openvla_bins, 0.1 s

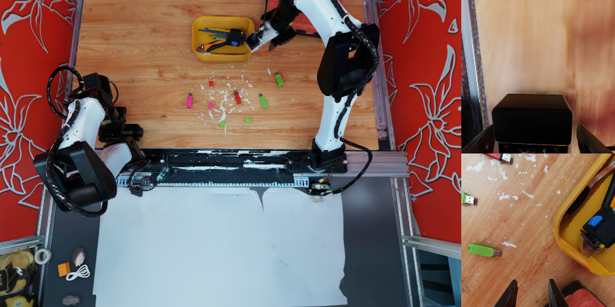R 123 -357 806, -22 20 96, -58 -81 4, 30. L -389 -77 852, -23 24 94, 1 -97 25, 78. Camera 843, 0 -19 -98

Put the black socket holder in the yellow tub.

128 128 128 128 129 128 81 128 128 128 128 128 128 211
